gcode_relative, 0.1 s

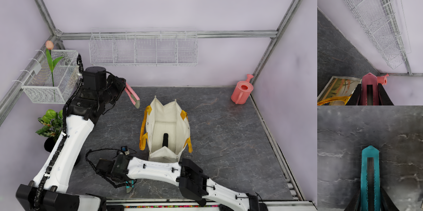R 171 195 15, 33 2 -94, 15 -99 4, 28. L 411 201 371, 87 -27 -41, 22 -52 82, 24. Camera -115 59 866, 63 -1 -77, -1 -100 0

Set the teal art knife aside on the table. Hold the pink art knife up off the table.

T1 G91 G1 X0.0 Y0.0 Z0.0 A0.0 B0.0 C0.0 S0.0
T2 G91 G1 X0.0 Y0.0 Z0.0 A0.0 B0.0 C0.0 S0.0
